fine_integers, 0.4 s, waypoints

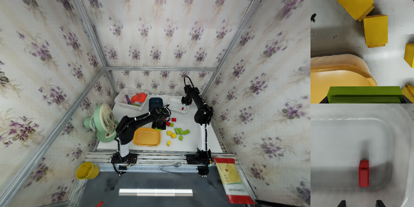R 503 -263 111, 21 -3 -98, -34 -94 -4, 26. L 217 23 109, 3 -5 -100, -13 -99 5, 62. Camera -148 66 854, 66 -1 -75, 1 -100 2
50276,-26259,11056,-30739,5408,-3293,2645,21718,2255,10899,30873,-1957,465,6247

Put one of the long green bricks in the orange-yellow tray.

50301,-26247,11042,-30747,5416,-3284,2720,20296,7330,10106,30303,-1193,1399,2112
